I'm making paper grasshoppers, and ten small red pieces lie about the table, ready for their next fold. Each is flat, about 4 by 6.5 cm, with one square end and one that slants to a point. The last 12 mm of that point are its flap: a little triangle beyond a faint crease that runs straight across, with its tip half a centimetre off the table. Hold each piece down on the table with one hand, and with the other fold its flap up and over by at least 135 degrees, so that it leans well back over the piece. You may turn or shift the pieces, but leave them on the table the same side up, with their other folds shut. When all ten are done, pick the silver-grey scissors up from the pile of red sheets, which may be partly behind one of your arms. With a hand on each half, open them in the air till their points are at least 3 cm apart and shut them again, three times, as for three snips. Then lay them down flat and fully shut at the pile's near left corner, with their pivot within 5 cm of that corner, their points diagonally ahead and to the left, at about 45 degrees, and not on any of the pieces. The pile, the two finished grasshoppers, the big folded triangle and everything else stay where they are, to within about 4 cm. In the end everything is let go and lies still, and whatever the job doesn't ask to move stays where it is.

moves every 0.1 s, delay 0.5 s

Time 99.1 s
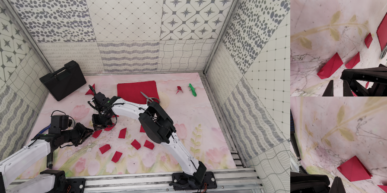C552 R430689339441577477572563528000 L428688336545574549549433556015

R525494514499493500500 L514497504503496497500
R537491520499491499500 L519495507504493496500
R529490515500492499500 L512495507503492496500
R527492511500490500500 L511496512505490496500
R526496506500489500500 L510500513505489496500
R525498504499488501500 L513504511505490496500
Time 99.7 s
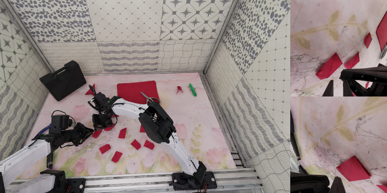C552 R432689340441577476572564529000 L429688336545574550549433555015

R525501506499489500500 L510504512505490496500
R520501507499492500500 L506499513505491496500
R512503501499494500500 L503500514505493496500
R504504496498496500500 L502502513504495497500
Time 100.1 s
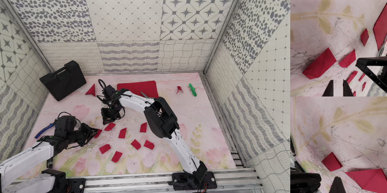C552 R441688348443578474571563532000 L434688337545572552546431555015

R500505494498497500500 L502506510502496498500
R499507494498497500500 L502505508502497499500
R499506494498498500500 L502500507502498498500
R499506494 L501501507502498499500
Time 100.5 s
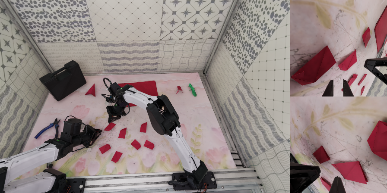C552 R449688352446578469568563538000 L438691338544569557541428556015

R499507495 L502503507
R499508495 L501505506
R499507495 L501504505
R499507495 L501501504
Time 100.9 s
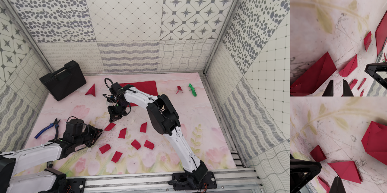C552 R450690352446578468567563540000 L439694340543569559539427556015

R500506495 L501500504
R499505494 L500499503
R500504494 L500500502
R499504495
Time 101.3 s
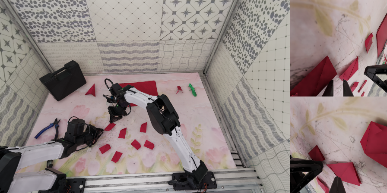C552 R450691352446578468567563540000 L439695341543568559539427556015

R499503495
R499503495
R499501496
R500500496
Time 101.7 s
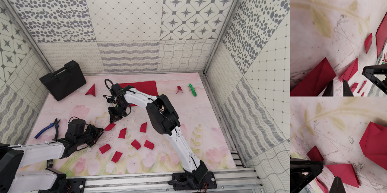C552 R450691352446578468566563540000 L439696341543568560539426555015

R500500497
R500500498
hold
hold
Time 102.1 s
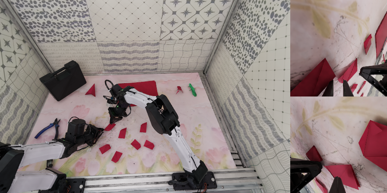C552 R450692352446577467566563540000 L439696342542567560538426555015

hold
R500501499 L500503500
R499502498 L501506501
R499503498 L502507502
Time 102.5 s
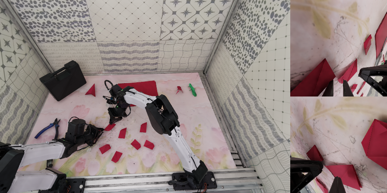C552 R449692351446577466566564540000 L439696342542567561538426556015

R499504498 L502507502498500501500
R499504500 L502505502
R499504501 L503504503
R499505502 L503504503
R499506502 L503503503
R499507502 L501503502
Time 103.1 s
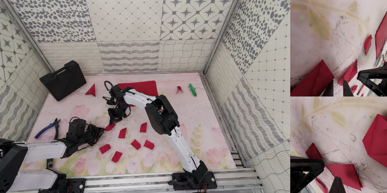C552 R449693350447577465566564540000 L440696343543567561538425555015

R499508502 L501503501498500501500
R506520501500502496500 L501500502
R512531499499502491500 L502498502499500500500
R514532499499502490500 L502497503
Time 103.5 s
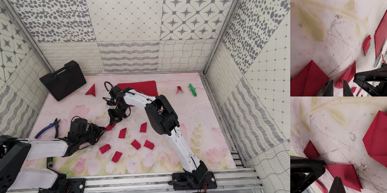C552 R450694350447577465566564540000 L441697344543566561538425554015

R517537497498502487500 L505490506501500499500
R519541495498502485500 L508484509503501498500
R517539495498502487500 L511477512505501497500
R516537495498502487500 L514471516507502495500
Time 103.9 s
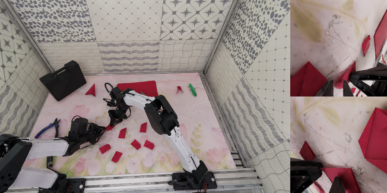C552 R450696349447577465566564539000 L442697344543566561538425554015

R516538493497501487500 L515468519509502494500
R517539492497501487500 L516466521509501494500
R516537493497501487500 L513469519508501495500
R515535494498501488500 L511473516506501496500
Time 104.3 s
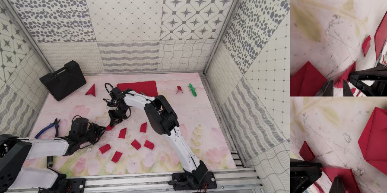C552 R450696349447577465566564539000 L442697345542567561538426555015

R516535497498502488500 L502482505502500499500
R517534499499502488500 L495492494497499501500
R516534499499502488500 L491500487495500501500
R516533499499502488500 L489507485494500501500
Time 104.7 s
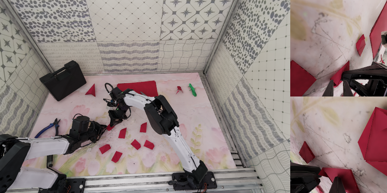C552 R450696349447577465566564539000 L444693347543565562538424553015

R515532499499502489500 L488513483494500501500
R515532499499502489500 L489514484494500500500
R515532499499502489500 L491509487496501499500
R515531499499502489500 L494504491497501498500
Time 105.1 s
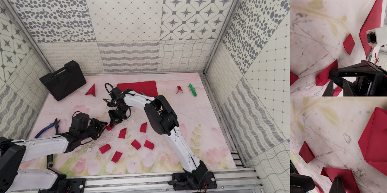C552 R450696349447577464566564539000 L445689348544563564537422551015

R515531499499502489500 L497501495
R514530500500502490500 L499499497
R513528500500502490500 L499498498
R512527500500502491500 L500498501501501500484
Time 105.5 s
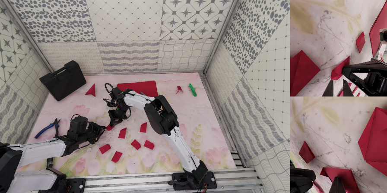C552 R450696349447577464566564539000 L442693343543567561538426556015

R512526500500502491500 L502499504501500501484
R511525500500502491500 L503499506502500502500
R511525500500502491500 L502498506
R511525500500502491500 L502495507
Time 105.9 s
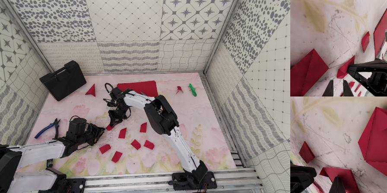C552 R450696349447577464566564539000 L441694342543568560537426557015

R511525500500502491500 L502493507503500500500
R511525501500502491500 L502493507503500499500
R511525500500502491500 L502493507503500499500
R511525500500502491500 L502493506
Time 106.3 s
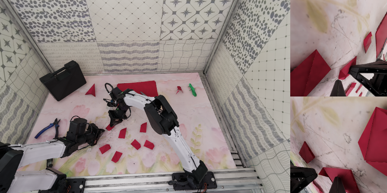C552 R450696349447577464566564539000 L441695341543569559538427558000

R511525500500502491500 L502494505
R511525500500502491500 L501495505
R511525500500502491500 L501496504
R511525500500502491500 L500498502
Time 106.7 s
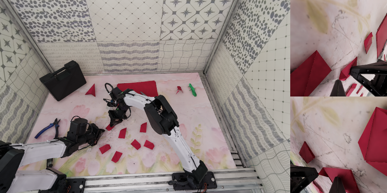C552 R450696349447577464566564539000 L441695342542569559538427557000

R511525501500502491500
R511525501500502491500
R511525500500502491500
R513528500500502490500 L501503502
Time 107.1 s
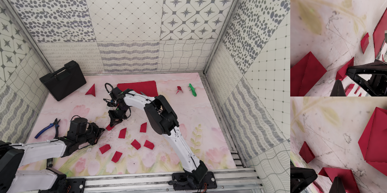C552 R450696349447577464566564539000 L442694343543567561537426556000

R514531499499502489500 L503506504
R515533499499502488500 L504506505
R517535499499502488500 L504502506
R518537497499502487500 L505498507
R519540496498502485500 L506497508
R518538496498502486500 L507499508
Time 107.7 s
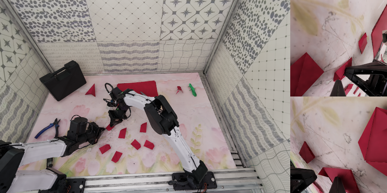C552 R450696349447577464566564539000 L442694343543567561537426556000

R517536496498502487500 L507499508
R518538495498502486500 L506500506
R519540495498502486500 L505501505501500500500
R518538495498502486500 L504504503500500500500
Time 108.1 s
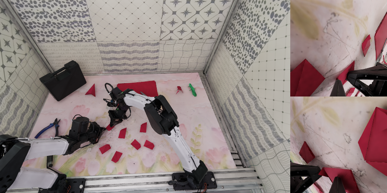C552 R450696349447577464566564539000 L442696345542568560538427556000

R516536495498502487500 L503507501498500501500
R518538495498502486500 L500511497496500502500
R519540494498502486500 L498514494495499503500
R518538495498502486500 L498514493495499503500
